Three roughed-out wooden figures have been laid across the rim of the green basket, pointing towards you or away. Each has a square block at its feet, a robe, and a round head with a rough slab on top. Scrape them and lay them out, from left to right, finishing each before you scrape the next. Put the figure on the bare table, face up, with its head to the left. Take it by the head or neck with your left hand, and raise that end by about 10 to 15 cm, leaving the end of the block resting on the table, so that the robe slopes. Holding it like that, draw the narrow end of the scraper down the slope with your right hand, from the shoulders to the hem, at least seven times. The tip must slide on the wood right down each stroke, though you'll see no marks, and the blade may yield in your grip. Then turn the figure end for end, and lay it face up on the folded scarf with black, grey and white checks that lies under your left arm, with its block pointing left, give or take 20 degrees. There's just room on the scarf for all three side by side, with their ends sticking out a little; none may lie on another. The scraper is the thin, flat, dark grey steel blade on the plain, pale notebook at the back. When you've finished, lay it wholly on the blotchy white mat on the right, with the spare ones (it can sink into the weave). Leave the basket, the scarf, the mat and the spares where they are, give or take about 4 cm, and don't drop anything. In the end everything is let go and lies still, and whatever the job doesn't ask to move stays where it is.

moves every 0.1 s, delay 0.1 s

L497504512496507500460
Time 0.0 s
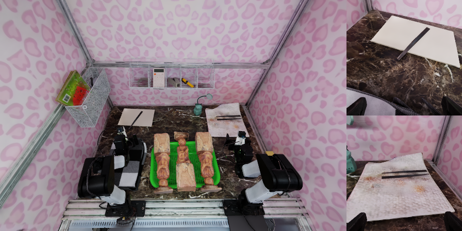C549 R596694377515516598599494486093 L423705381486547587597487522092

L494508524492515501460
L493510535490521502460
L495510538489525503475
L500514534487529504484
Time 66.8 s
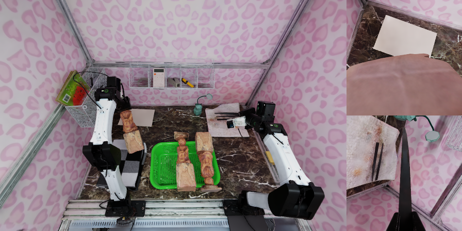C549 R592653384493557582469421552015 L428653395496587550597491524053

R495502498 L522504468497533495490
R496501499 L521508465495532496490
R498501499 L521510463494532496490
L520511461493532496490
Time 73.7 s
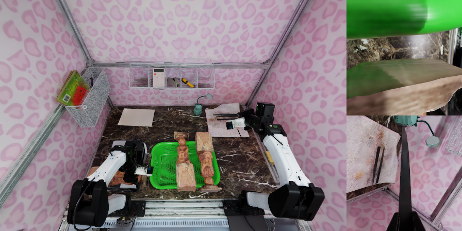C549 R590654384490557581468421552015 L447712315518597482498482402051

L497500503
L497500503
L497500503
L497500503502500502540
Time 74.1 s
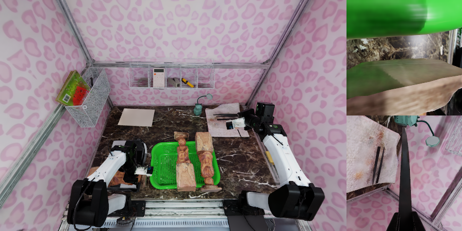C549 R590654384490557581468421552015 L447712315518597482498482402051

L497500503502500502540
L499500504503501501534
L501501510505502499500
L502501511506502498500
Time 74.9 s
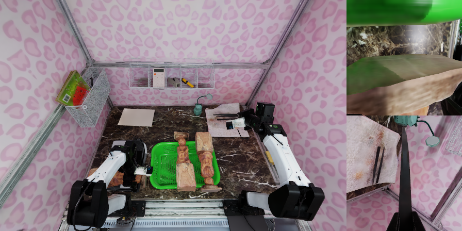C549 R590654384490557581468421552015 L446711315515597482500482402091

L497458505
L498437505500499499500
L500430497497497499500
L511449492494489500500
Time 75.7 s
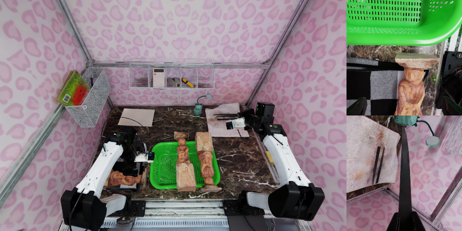C549 R590654384490557581468421552015 L454685323517598493514490401091

L533488514496464500500
L533489517497463500500
L533489519498463501500
L532489521499463501500
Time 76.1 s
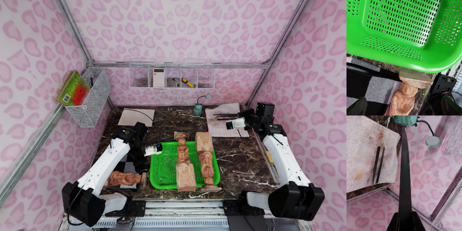C549 R590654384490557581468421552015 L463681326518598496538489408091

L531489523499463502500
L529489524499463503500
L528489524499464504500
L528491522499464504500
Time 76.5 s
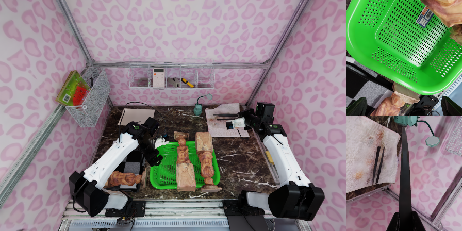C549 R590654384490557581468421552015 L476676333518598501566489426091

L527491520500464505500
L529494516499464505500
L530496514499464505500
L533501509499464506500
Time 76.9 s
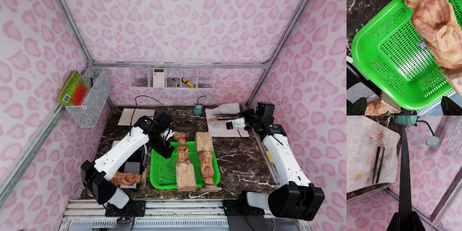C549 R590654384490557581468421552015 L486672337516599506583490445091

L534504506499464506500
L534507504499466506500
L530508503499468506500
L524509503500472506500
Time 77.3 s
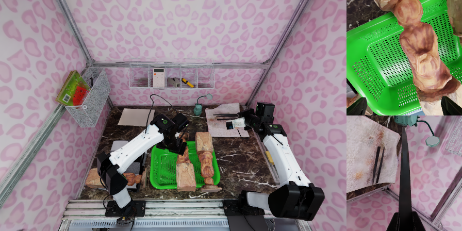C549 R590654384490557581468421552015 L501672338511599508596492473091

L512508503500479506500
L508508503500482505500
L507508503500485505500
L509508503501487505500
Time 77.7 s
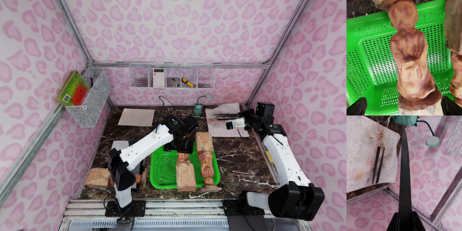C549 R590654384490557581468421552015 L506672338508599509599493488091

L509510501500489505500
L507509501500490505500
L505509502501490505500
L505508503501491505500
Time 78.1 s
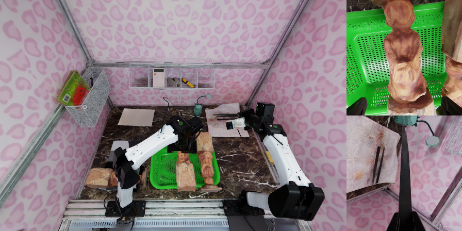C549 R590654384490557581468421552015 L510673337507599508600493496091

L505509503501491505500
L504509503501492505500
L501508503501494505500
L498507503501496505500
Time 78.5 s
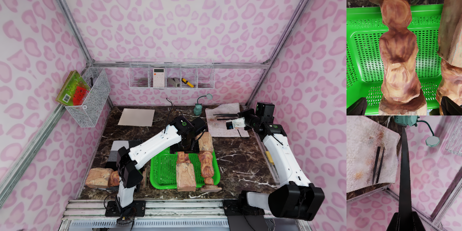C549 R590654384490557581468421552015 L512674337506599509600494501091

L497506504501497505500
L497507504501497505500
L497507504501497505500
L497507503500498504500
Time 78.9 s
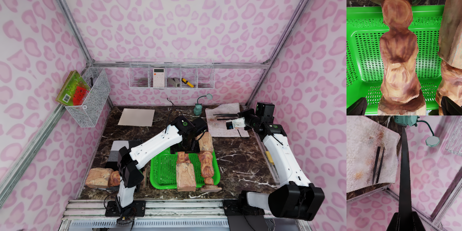C549 R590654384490557581468421552015 L512674337504600509600495503091

L498504502
hold
hold
hold
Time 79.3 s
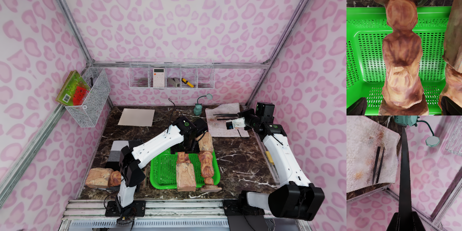C549 R590654384490557581468421552015 L512676338501600509600498505091

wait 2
L500513501
L500524502500500501500
L500525501
L501521502
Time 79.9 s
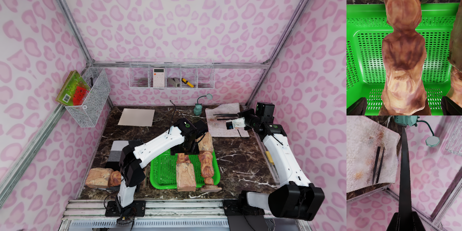C549 R590654384490557581468421552015 L511680337499600508600501505091

L503517505502500497500
L502517504
L503512504502500497500
L503505503502500497500
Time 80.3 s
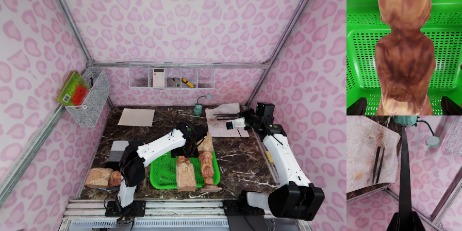C549 R590654384490557581468421552015 L511688337497600507600503505091

L502504503502500497500
L500505502
L499508501
L499507501
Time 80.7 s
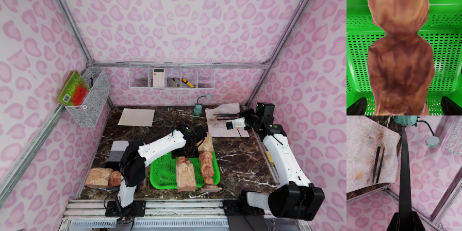C549 R590654384490557581468421552015 L512690338498600508600502505091

L499506502
L499505502
L499502502
hold
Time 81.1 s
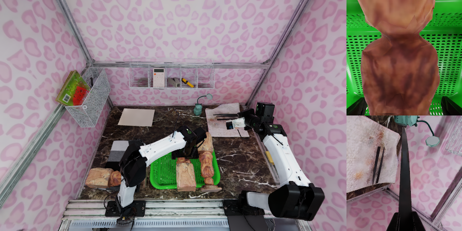C549 R590654384490557581468421552015 L512693338498600508600501505091

L499498501
L498498501
L498497501
L498495501
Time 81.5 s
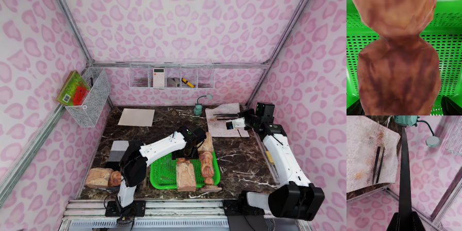C549 R590654384490557581468421552015 L512694338498600508600501505091

L499495501
L499496500
hold
hold
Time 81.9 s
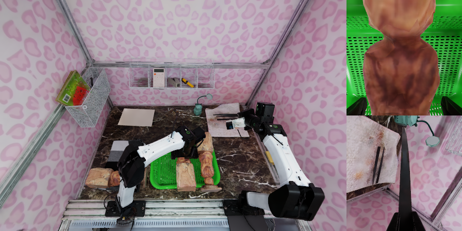C549 R590654384490557581468421552015 L512692339500600509600499505091

hold
hold
L500501500500501500460
L500501500500501500460
L501501500500500500460
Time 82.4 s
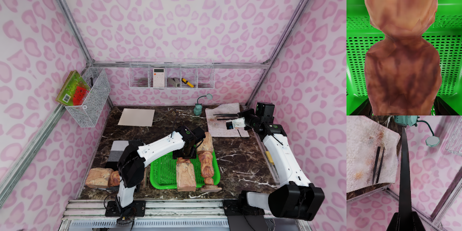C549 R590654384490557581468421552015 L512692338499600509600500505072

L502501500499500499460
L502500500500500499460
L502501500500500499460
L502479500
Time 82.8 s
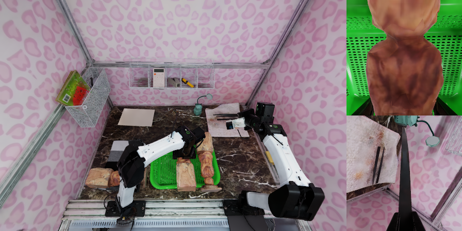C549 R590654384490557581468421552015 L512692338499600509600500505071

L501458499
L488446510499495498490
L474442519498489496490
L461458524496484496490
L456473523495483498490
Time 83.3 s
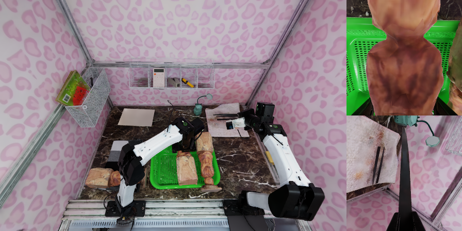C549 R590654384490557581468421552015 L509681345502599510599497511071

L462481518495484497490
L471480518497485493490
L476480521498483491490
L481479521499484490490
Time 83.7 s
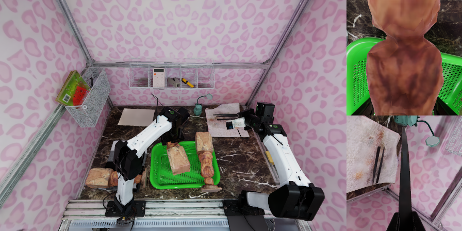C549 R590654384490557581468421552015 L495680355499600506595499530071

L482480524500482490490
L483484526500481491490
L487488522499483492490
L486491526499482492490
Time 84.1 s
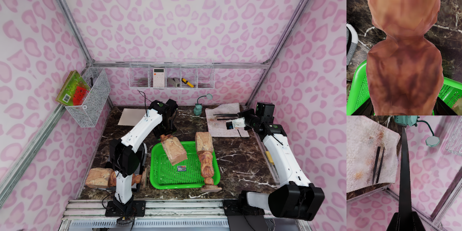C549 R590654384490557581468421552015 L486677364503600508588494547071

L486491528500481492490
L490490525501482491490
L488490527502481492490
L488490529502480491490
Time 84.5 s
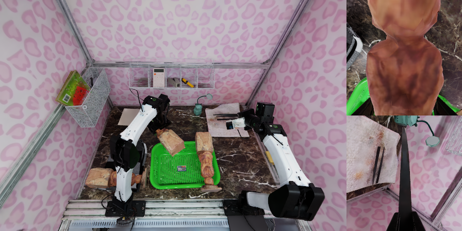C549 R590654384490557581468421552015 L478678374504600508578492562071

L492490527502482491490
L489492530503480492490
L488494530503479493490
L492493526503481493490
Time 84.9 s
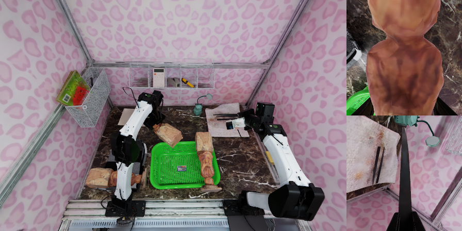C549 R590654384490557581468421552015 L471680384504599510563490577071

L489496527503480494490
L487499528503478495490
L490498525503481495490
L487504524502480498490
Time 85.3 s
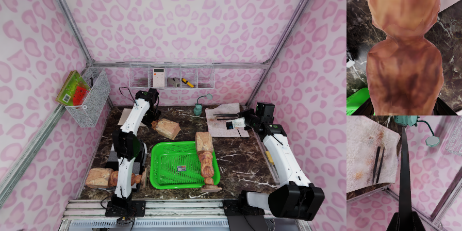C549 R590654384490557581468421552015 L465684393504599511547489588071

L485509521501479500490
L487508518502481500490
L486514511501481502490
L486518507500482504490
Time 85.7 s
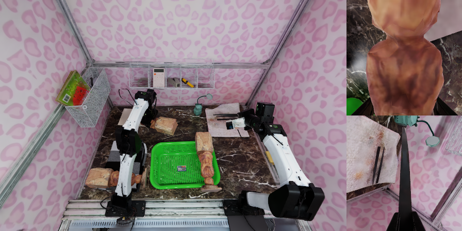C549 R590654384490557581468421552015 L459692398498600508531493595071

L486523504499482505490
L488527502500484505490
L489529501500486504490
L491525501501488503490
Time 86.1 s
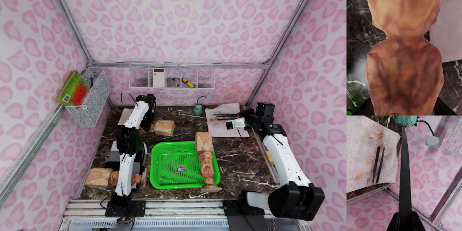C549 R590654384490557581468421552015 L455703397491600502520500598071

L493513504504490502490
L496502508506492501490
L499499508505494500490
L501496507505496500490
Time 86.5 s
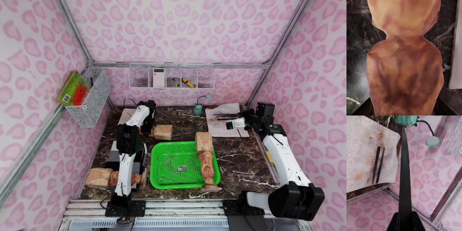C549 R590654384490557581468421552015 L452713396488599499512503599071

L501498506504497499490
L501500503503498499490
L501498503503498499490
L501497504503498499490
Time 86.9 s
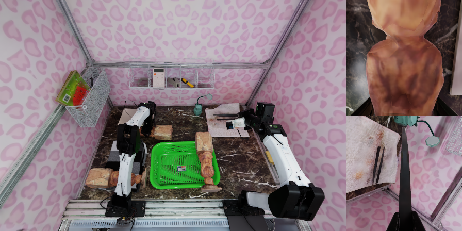C549 R590654384490557581468421552015 L452716396488599500511502599071

L501499504503498500490
L501501504503498500490
L501501504503498500490
L501501504503498500490
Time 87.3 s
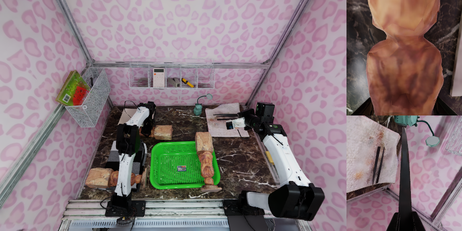C549 R590654384490557581468421552015 L452716396488599500511501599071

L501500504502498501490
L501500503
L501500503
L502500504
L501500504
L501500503
L500500503
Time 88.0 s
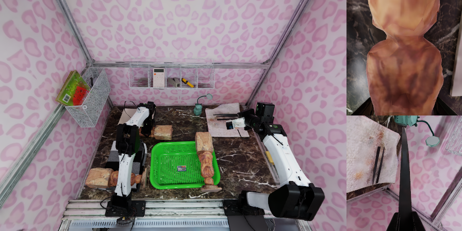C549 R590654384490557581468421552015 L452716396489599501510501599071

L500500503
L499500503
L499500503
L499500503
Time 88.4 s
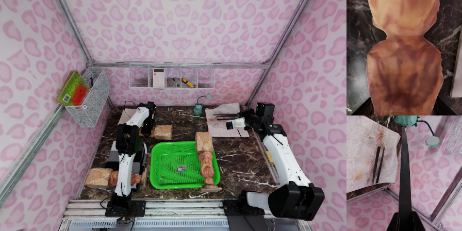C549 R590654384490557581468421552015 L452716396488599500508501600071

L499500503502501500521
L499500504502501500521
L500500503501501500519
L501501495
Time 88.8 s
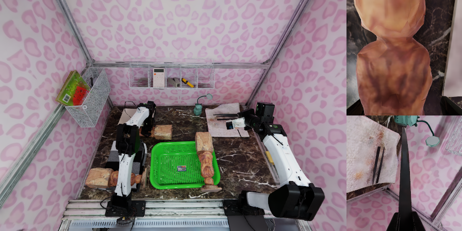C549 R590654384490557581468421552015 L452716398488599504507497600090

L501501495498502500500
L501502495497502500500
L500488493500501499500
L500474491503501499500
L491463490506501494500
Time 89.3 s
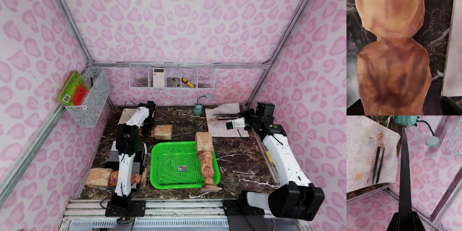C549 R590654384490557581468421552015 L452715398488599505507496600090

L482454490508502491500
L472463493508502485500
L461479497506502481500
L470496496503503483500
